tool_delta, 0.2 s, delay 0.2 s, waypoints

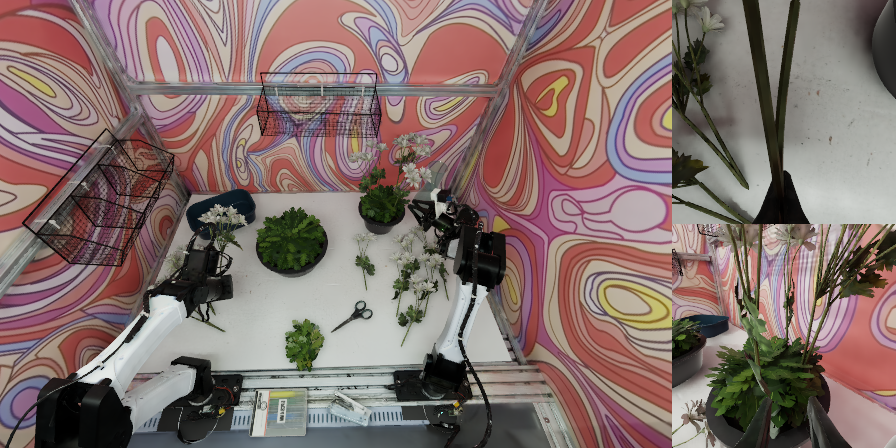R 277 701 673, -76 -5 64, 64 2 77, 23. L -332 764 388, -8 86 50, 99 0 16, 4. Camera 857, 1 77 64, 100 -1 0

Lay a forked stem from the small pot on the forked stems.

R494524526510500503508 L478488522503478495498
